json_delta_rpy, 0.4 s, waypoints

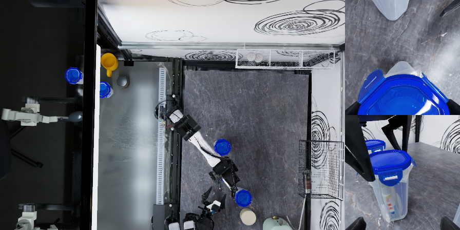R 247 -116 116, 45 89 -11, 89 -46 -5, 81. L 275 -12 144, 17 -27 -95, -84 -54 0, 94. Camera 23 256 2016, -1 2 -100, 100 2 -1

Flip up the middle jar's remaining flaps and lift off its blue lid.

{"right": {"rotation": {"roll": 0.1, "pitch": -0.1, "yaw": 0.0}}, "left": {"position": {"x": -2.5, "y": 1.8, "z": 34.4}, "rotation": {"roll": -3.3, "pitch": -3.0, "yaw": 0.2}, "grip": 1.00}}
